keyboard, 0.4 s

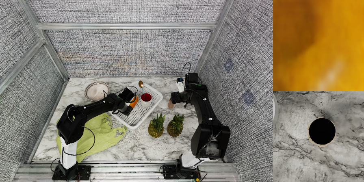R 267 686 502, -7 90 44, 99 0 15, 85. L -84 797 494, 7 92 39, 85 16 -51, 61. Camera 868, 0 77 64, 100 0 0

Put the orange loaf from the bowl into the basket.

R> x1 L> f11 x39
